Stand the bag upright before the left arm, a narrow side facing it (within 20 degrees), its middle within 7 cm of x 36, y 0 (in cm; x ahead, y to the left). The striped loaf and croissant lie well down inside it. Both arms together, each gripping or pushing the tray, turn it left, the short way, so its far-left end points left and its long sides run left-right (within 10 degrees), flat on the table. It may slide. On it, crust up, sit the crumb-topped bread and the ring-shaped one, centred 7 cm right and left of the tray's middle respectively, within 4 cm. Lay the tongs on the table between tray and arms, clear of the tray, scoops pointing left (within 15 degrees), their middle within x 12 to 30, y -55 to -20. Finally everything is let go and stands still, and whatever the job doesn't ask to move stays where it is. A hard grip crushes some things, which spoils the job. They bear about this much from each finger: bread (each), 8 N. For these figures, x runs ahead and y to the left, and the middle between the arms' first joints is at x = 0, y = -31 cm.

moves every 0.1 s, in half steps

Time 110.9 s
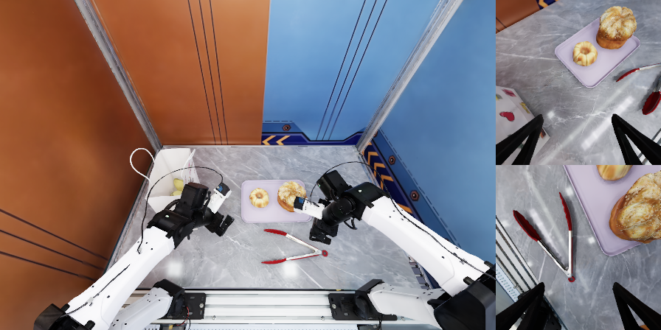C550 R553666319480598509543501590094 L472662331541576550577500436094

R506480495
R504480498
R504480498
R502482499
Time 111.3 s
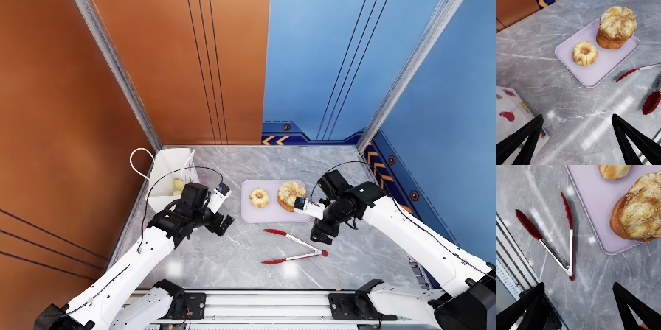C550 R554664318479597509542501591094 L472662331541576550577500436094

R502486499
R502494499
hold
hold
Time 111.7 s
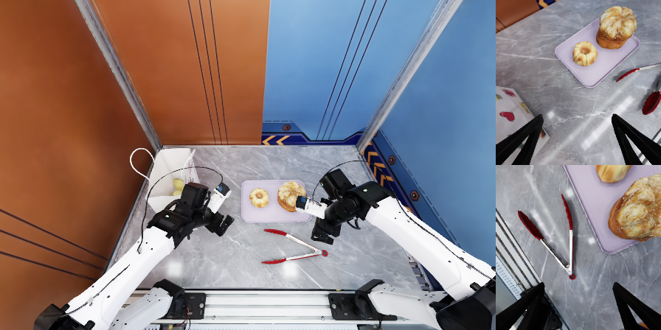C550 R554663318479597509543501590094 L472662331541576550577500436094

hold
hold
hold
hold
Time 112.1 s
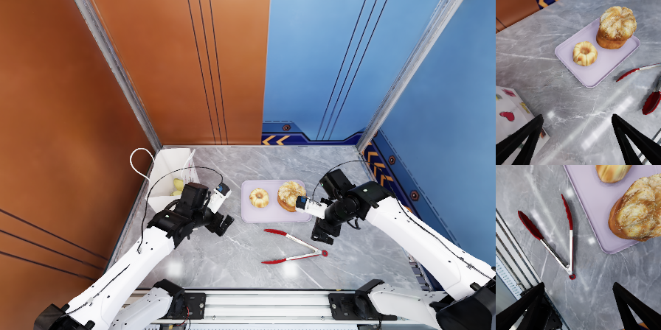C550 R554663318479597509543501590094 L472662331541576550577500436094

hold
hold
hold
hold
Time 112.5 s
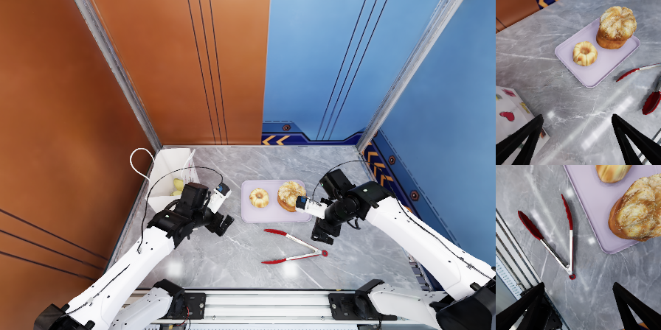C550 R554663318479597509543501590094 L472662331541576550577500436094

hold
hold
hold
hold
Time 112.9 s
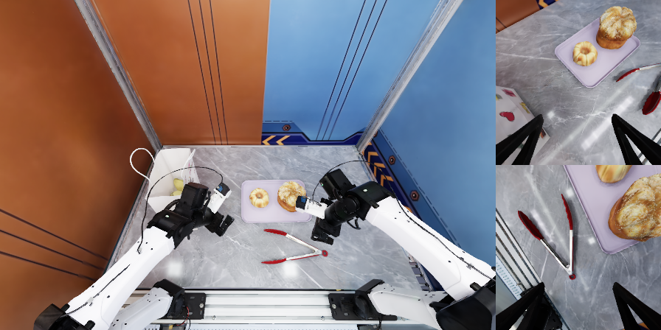C550 R554663318479597509543501590094 L472662331541576550577500436094

done
